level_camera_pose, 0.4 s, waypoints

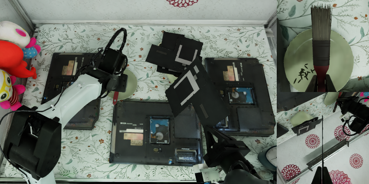R 188 551 121, -33 42 85, -85 -53 -7, 2. L -81 754 362, 13 91 40, 98 -5 -19, 12. Camera 821, 0 92 39, 100 0 0
R547638280467542585415447493002 L480688341513591540598495481012

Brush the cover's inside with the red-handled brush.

R547638280467542585415447493000 L479694343507591542599500485000
